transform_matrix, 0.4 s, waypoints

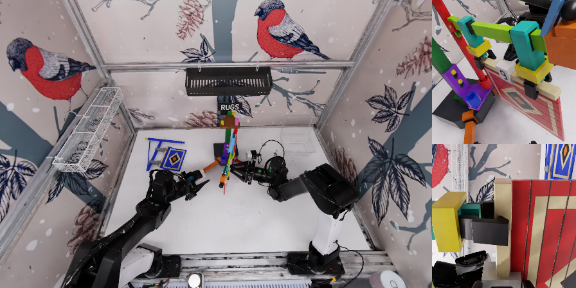R 338 -11 162, 28 96 -1, 2 -1 -100, 25. L 279 109 190, 55 -80 -24, -82 -47 -33, 28. Camera -126 65 876, 65 -1 -76, -2 -100 -1
right matrix: 0.959 0.021 0.281 0.338 -0.281 -0.012 0.960 -0.011 0.024 -1.000 -0.005 0.162; gripper: 0.025
left matrix: -0.152 -0.819 0.553 0.279 -0.382 -0.468 -0.797 0.109 0.912 -0.332 -0.242 0.190; gripper: 0.028

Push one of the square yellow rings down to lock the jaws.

right matrix: 0.957 -0.011 0.289 0.339 -0.289 -0.016 0.957 -0.011 -0.006 -1.000 -0.018 0.168; gripper: 0.000
left matrix: -0.152 -0.819 0.553 0.279 -0.382 -0.468 -0.797 0.109 0.912 -0.332 -0.241 0.190; gripper: 0.029
